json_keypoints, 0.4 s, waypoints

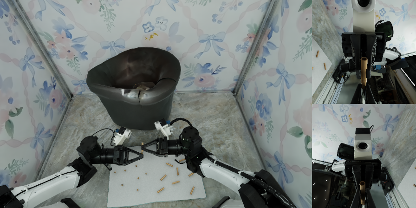R 207 -1 251, 0 100 -1, 30 -1 -95, 6. L 177 18 242, -1 -100 -1, -29 0 96, 5. Camera -115 -73 876, 66 3 -75, 0 -100 -4
{"right": {"points": [207.1, -121.1, 252.3, 202.6, -1.0, 263.8, 210.5, -1.2, 238.6]}, "left": {"points": [178.2, 138.3, 243.2, 173.2, 18.3, 254.5, 180.7, 18.4, 230.2]}}

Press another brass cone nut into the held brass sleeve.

{"right": {"points": [198.6, -119.8, 247.0, 186.1, -0.2, 253.5, 191.5, -0.3, 234.3]}, "left": {"points": [186.6, 140.1, 249.7, 192.0, 20.4, 261.5, 198.8, 20.6, 241.5]}}
